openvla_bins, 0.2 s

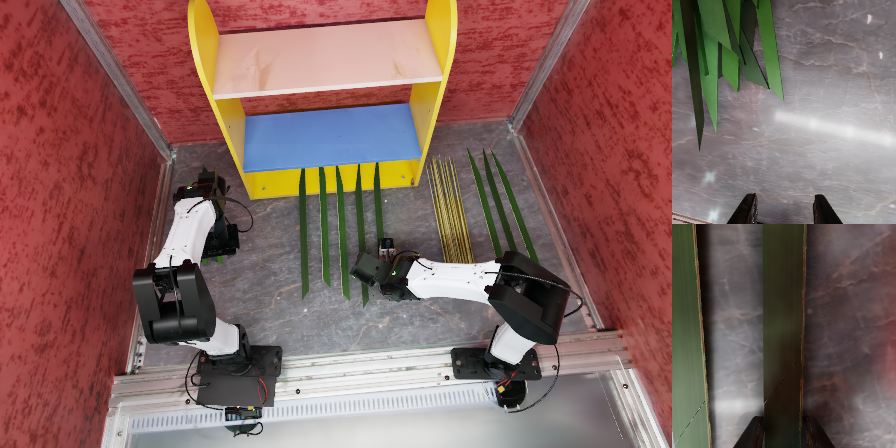R 129 161 997, 1 15 99, 100 -3 -1, 21. L -290 78 952, -13 53 84, 96 -13 23, 30. Camera 968, -2 -48 -88

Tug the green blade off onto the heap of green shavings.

128 127 122 136 127 128 0 146 130 124 133 137 115 88
